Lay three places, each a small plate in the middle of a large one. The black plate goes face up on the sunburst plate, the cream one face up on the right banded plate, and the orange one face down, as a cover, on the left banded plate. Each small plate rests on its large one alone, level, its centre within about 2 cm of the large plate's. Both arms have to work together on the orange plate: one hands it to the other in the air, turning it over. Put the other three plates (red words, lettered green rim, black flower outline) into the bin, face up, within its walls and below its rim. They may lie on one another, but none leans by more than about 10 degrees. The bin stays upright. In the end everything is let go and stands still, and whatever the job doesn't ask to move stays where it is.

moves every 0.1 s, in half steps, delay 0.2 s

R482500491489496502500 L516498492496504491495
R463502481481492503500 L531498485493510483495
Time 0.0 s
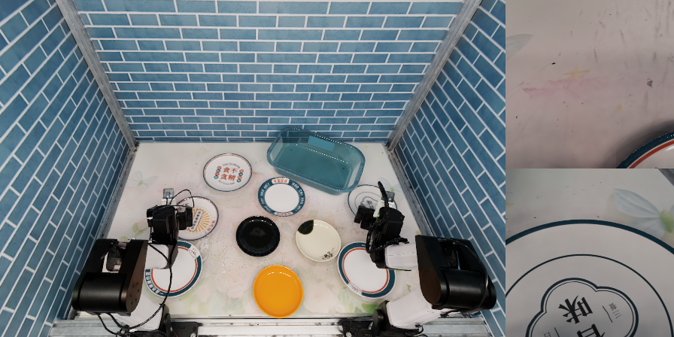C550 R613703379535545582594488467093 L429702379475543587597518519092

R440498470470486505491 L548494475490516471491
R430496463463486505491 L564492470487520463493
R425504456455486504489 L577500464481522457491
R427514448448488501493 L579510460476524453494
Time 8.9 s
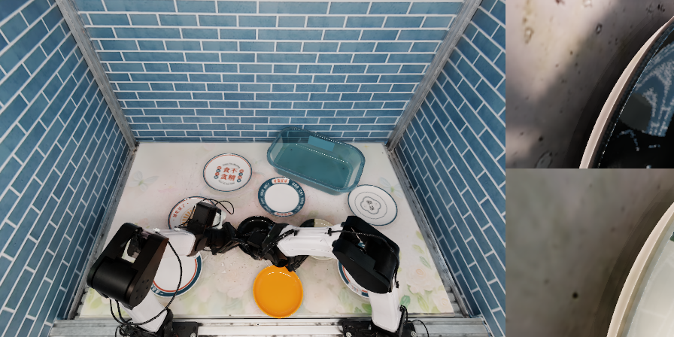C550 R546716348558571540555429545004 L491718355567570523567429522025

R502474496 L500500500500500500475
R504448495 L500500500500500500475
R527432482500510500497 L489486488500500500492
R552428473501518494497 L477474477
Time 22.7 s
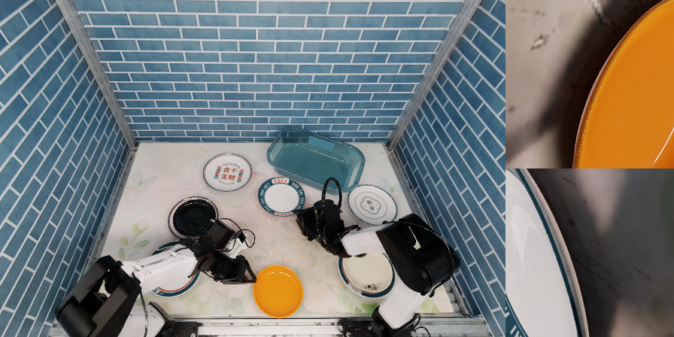C550 R543717378457564563536577447026 L500711321565575488573434485031

R489510527
R489508524
R492504520
R494502516
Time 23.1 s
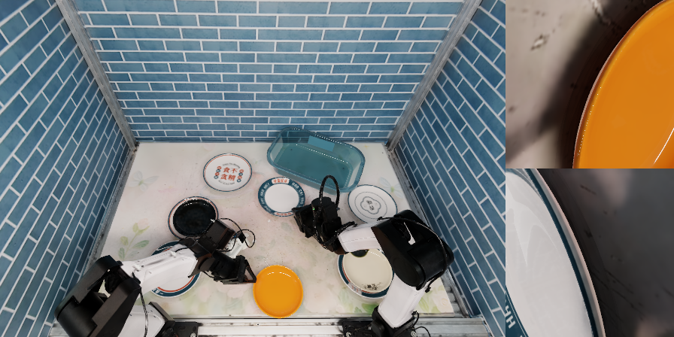C550 R542718380457564564536577447026 L500711321565575488573434485031

R494502513
R494504513
R496504512
R497504509
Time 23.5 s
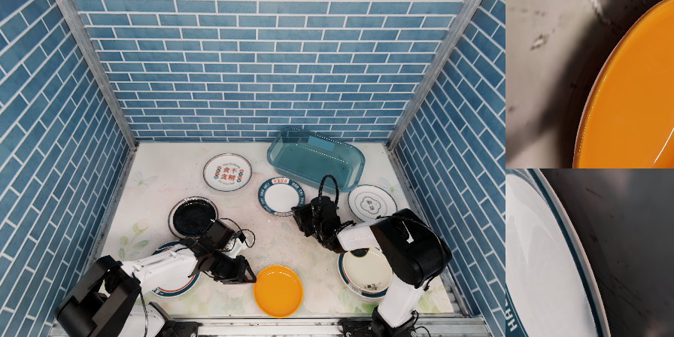C550 R541718381457564564536577447026 L500711321565575488573433485031

R499500506
hold
hold
hold
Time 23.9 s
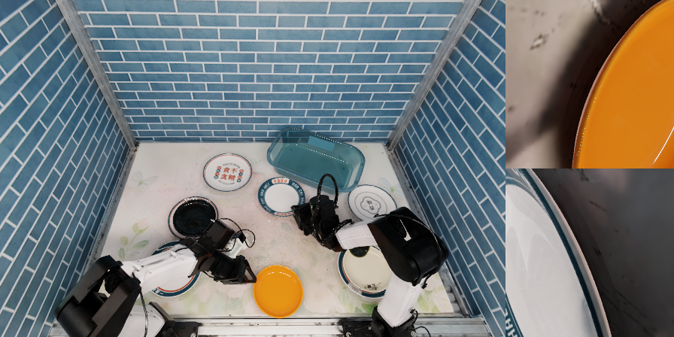C550 R541718382458563565535577447026 L500711321565575488573433485031

hold
hold
R499502498498500501475
R499502498498500501475
R499502498498500501492
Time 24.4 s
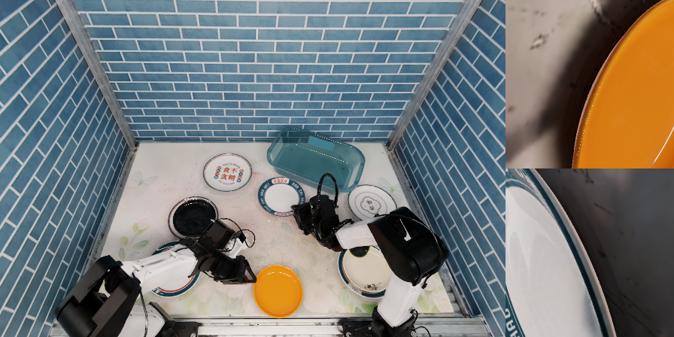C550 R541718382458563565535577447009 L500711321565575488573433485031

hold
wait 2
R480476463
R463450426
R466416427
